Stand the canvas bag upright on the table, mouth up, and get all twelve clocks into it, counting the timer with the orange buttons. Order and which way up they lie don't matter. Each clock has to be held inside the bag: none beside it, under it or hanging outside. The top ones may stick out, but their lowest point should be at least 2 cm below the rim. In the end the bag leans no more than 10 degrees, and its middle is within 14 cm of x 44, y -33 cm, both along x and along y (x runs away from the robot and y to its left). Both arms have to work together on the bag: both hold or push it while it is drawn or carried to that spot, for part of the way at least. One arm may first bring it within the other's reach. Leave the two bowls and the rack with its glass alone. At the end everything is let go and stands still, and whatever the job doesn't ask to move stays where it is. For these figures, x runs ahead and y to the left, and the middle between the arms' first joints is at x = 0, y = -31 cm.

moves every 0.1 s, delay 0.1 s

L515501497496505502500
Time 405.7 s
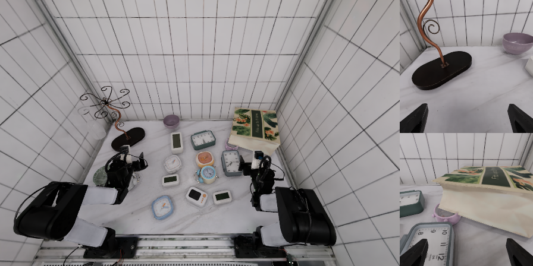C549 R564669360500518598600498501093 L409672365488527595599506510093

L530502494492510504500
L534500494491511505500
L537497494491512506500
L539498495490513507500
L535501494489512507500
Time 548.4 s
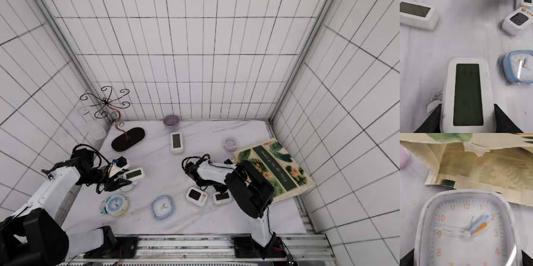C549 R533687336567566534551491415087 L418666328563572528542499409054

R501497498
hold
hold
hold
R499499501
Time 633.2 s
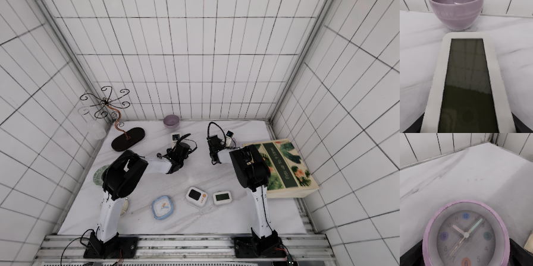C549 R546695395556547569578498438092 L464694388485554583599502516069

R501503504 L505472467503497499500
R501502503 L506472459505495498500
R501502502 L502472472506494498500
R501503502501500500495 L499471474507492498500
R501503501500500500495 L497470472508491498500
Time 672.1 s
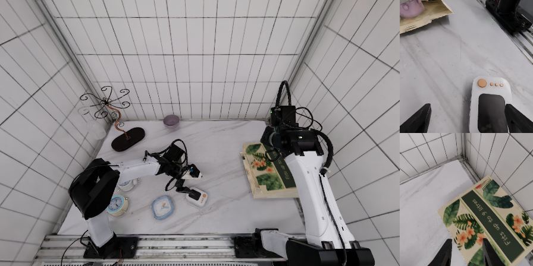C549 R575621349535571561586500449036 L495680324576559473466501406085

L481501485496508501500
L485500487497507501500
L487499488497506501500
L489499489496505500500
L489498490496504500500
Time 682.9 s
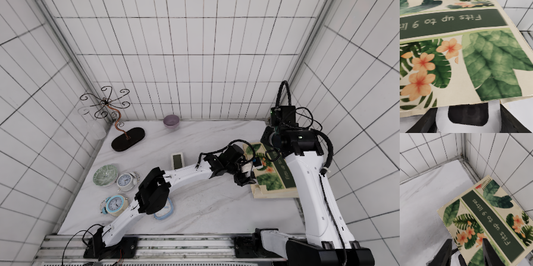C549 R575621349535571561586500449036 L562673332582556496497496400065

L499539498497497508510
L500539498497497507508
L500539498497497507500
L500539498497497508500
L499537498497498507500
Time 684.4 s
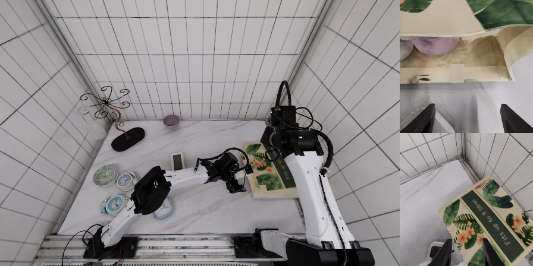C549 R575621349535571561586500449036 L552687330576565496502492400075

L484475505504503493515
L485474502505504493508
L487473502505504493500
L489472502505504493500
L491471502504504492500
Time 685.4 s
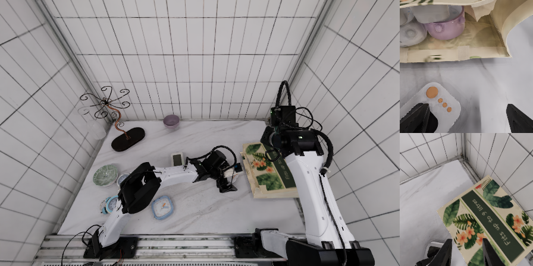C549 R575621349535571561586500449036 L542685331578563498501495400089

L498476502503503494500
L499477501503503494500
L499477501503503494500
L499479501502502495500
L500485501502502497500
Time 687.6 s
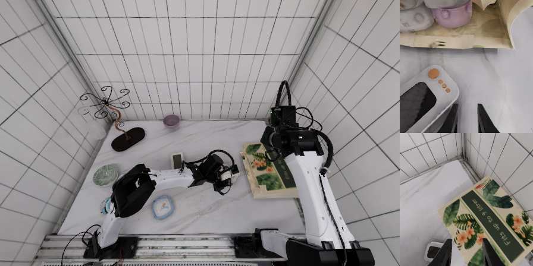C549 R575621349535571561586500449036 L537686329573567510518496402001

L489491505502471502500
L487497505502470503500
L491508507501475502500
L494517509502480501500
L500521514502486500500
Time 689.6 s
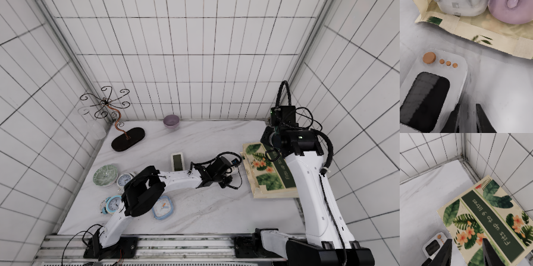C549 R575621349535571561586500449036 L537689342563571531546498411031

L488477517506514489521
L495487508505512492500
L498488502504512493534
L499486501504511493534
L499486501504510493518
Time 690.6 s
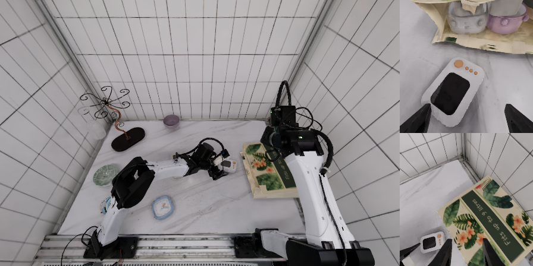C549 R575621349535571561586500449036 L530684352577560520526497404085

L500492498502504497500
L501493497502503497500
L501493497501502498500
L501494498
L500494498
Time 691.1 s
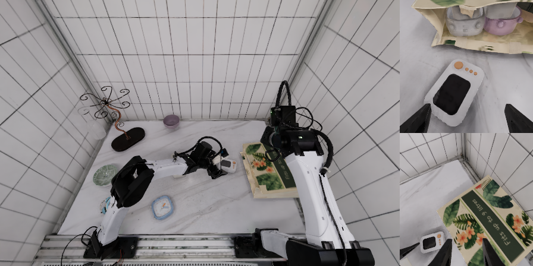C549 R575621349535571561586500449036 L530684351579559518524497403085

L500494499
L500495499
L500494500
L500493500
L500495500
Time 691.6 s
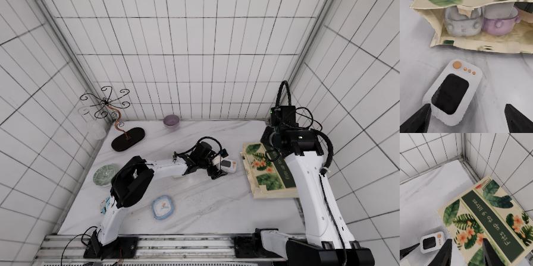C549 R575621349535571561586500449036 L530683351579558517523498403085

L500497500
hold
L500503500
L500503500
L500503500
L500502500
L500503500
L500502500
L500502500
L500502500
L499504505500508499500
L499506510500516498500
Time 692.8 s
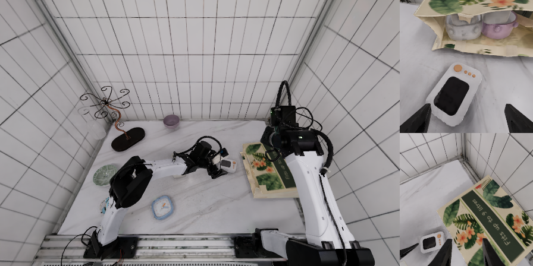C549 R575621349535571561586500449036 L530681351580557517521498402085

L499509516500523498500
L498517516499526498500
L497527508497529500500
L497532500495532501500
L502541493495527502500
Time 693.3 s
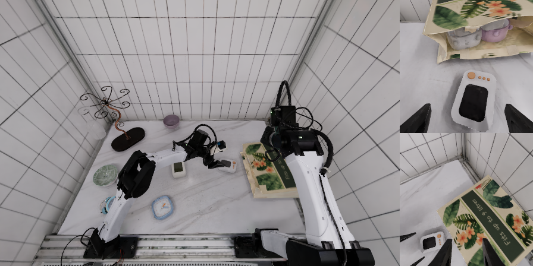C549 R575621349535571561586500449036 L531680362586552499498502400085

L503550486494521502500
L503554480493513503500
L505551482493508503500
L505538487496505503500
L503538490496503505500
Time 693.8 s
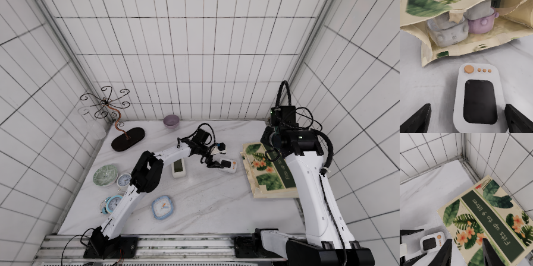C549 R575621349535571561586500449036 L533687362586548482478502402085

L501539490496502506500
L500539489496501507500
L499539489495501507460
L499539489495501507460
L498538492496500507477
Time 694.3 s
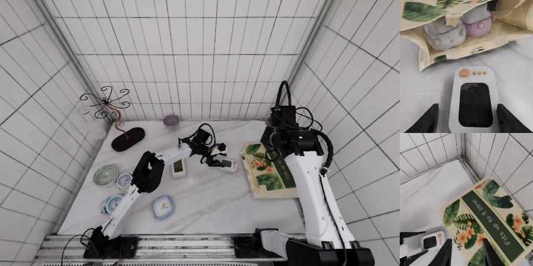C549 R575621349535571561586500449036 L534687360586546479475502403057

L495536497496498508500
L494536498497497509500
L493535498497497509500
L493535498497497509500
L493535498497497509500
L493535498497497509460
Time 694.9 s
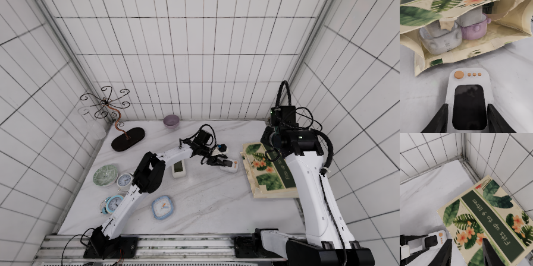C549 R575621349535571561586500449036 L535687360586545477474502404044

L493535499497496509460
L492535500497496509478
L490535504496495510500
L489534503496495510500
L489534503496495510500
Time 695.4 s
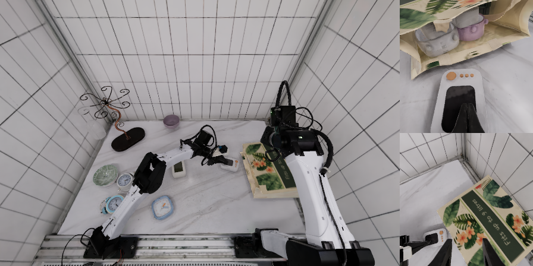C549 R575621349535571561586500449036 L536687358586544476472504404000

L487519503496495510500
L486504503495495510500
L487495492494492511500
L489485480493491510500
L492484467492489510500
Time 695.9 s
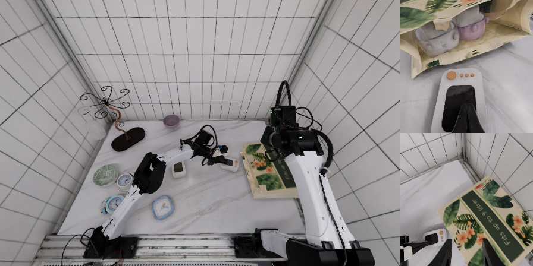C549 R575621349535571561586500449036 L535687358585547478473503404000

L500483459492489507500
L506482465494491503500
L509481467494492501500
L508479472494492500500
L505479474494492500500
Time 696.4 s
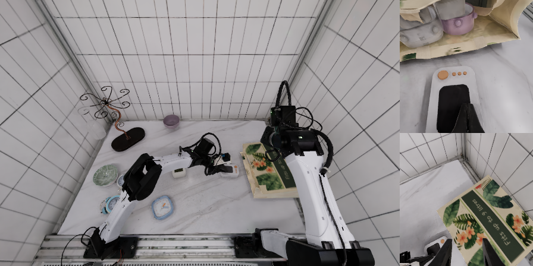C549 R575621349535571561586500449036 L535687345583554484484496401000

L505478475495493499500
L505478480495495498500
L506478485496496498500
L507478488496497498500
L508479488496498498500
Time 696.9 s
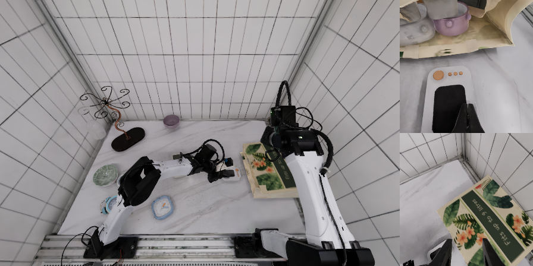C549 R575621349535571561586500449036 L537687338582556489492493401000

L508480487496499498500
L508480486497499498500
L508480486497499498500
L507480487497500498500
L505480489497500497500
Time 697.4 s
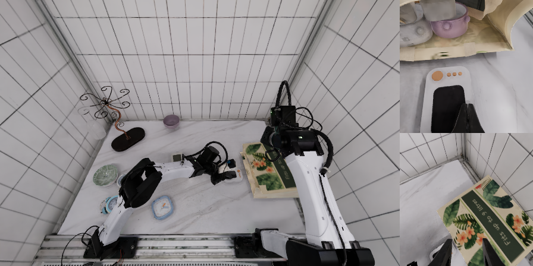C549 R575621349535571561586500449036 L539687336582556490494492401000

L503480492497500497500
L502480493497501497500
L501481493497501497500
L501480493497501497500
L502480493497501497500
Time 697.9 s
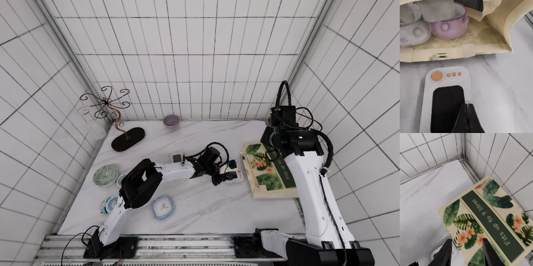C549 R575621349535571561586500449036 L540687335582556491494491401000

L501481493498501497500
L501481493498502497500
L502482495499502497500
L503482500501501496500
L504483503502501495500
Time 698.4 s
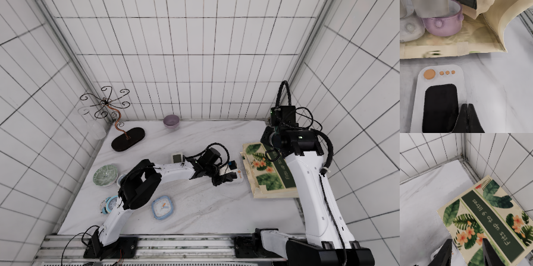C549 R575621349535571561586500449036 L539687332581558488495486401000

L504483504503501495500
L504486505503501495500
L503489505503500496500
L503493505503500497500
L502495504502500498500
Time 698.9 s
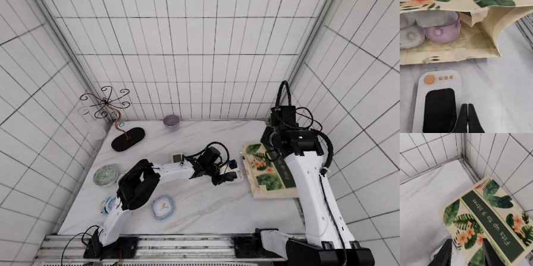C549 R575621349535571561586500449036 L540684332582555487493487401000

L502497504
L501498502
L502498502
L501498501
L501498501
hold
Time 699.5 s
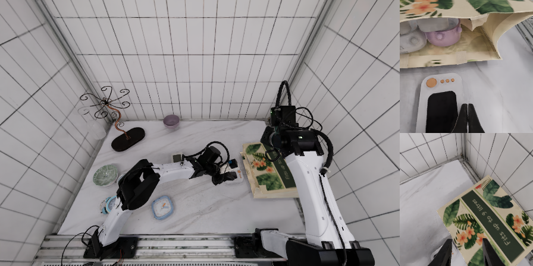C549 R575621349535571561586500449036 L540683333583554488493488401000

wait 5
L499502503501498501540
L499503506502496501540
L499503509503495500540
L498504511503493500540
L497505512503492501540
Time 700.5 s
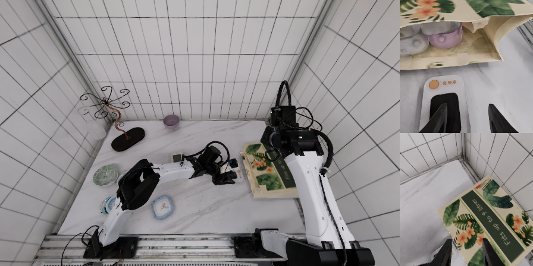C549 R575621349535571561586500449036 L541682334584553489493490401056

L495508513503491502521
L494508513503491502506
L494508514503490502500
L494510516503489502500
L495512518504488501500
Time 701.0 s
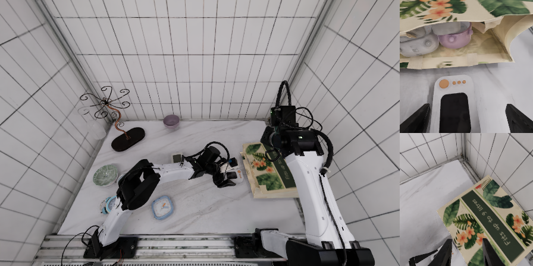C549 R575621349535571561586500449036 L541683337584554498500495400088

L498524515503490501500
L501536512501492502500
L503543508500494502500
L503553505498495504500
L500549504497496505500
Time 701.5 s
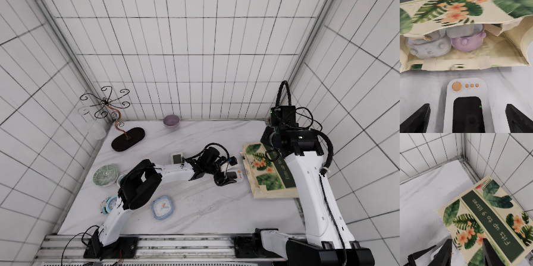C549 R575621349535571561586500449036 L542685341586551505506500400088

L498537503497496504500
L498524503498496503500
L499519503499496502500
L498521502499496503495
L498522502498497503495
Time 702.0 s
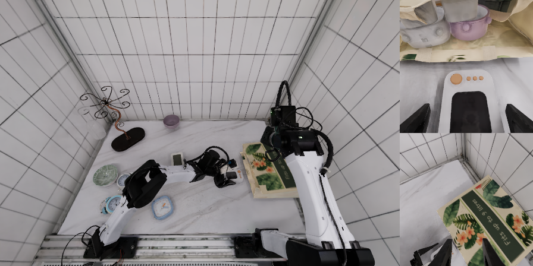C549 R575621349535571561586500449036 L542690342585552506507500400087

L497522500498497503490
L497520499498498503490
L497512498499499502490
L498505498499500501490
L499503498499500501490
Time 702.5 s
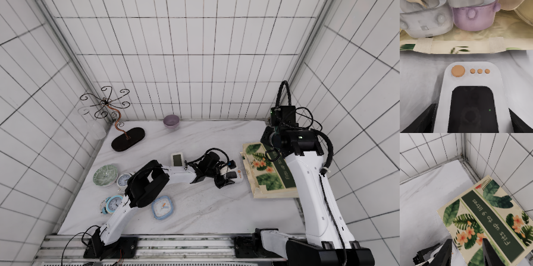C549 R575621349535571561586500449036 L542695342584554508510499401070

L499502499499500501490
L499502499500500501490
L499502499500501501495
L499502499500501501495
L499502499500500501495
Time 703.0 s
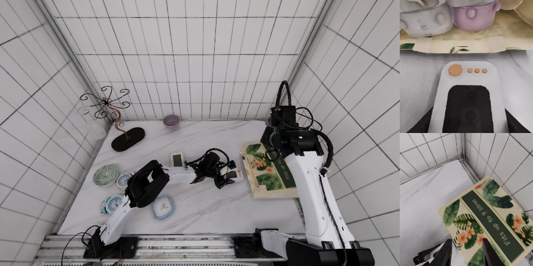C549 R575621349535571561586500449036 L542695342584554508510499401064

L499502499500500501505
L497492499
L495483499
L495474497499501501500
L494466496499502501500
L497460491497506500500
L502455487497510499500
L506454486497512497500
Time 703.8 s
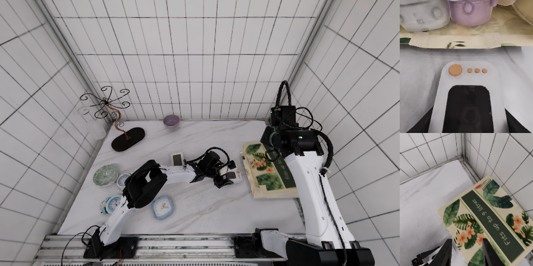C549 R575621349535571561586500449036 L540694340581559504509495401064

L508455488498512495500
L509456489499511494500
L510457490499510493500
L511458491500510493500
L511460491500510492500
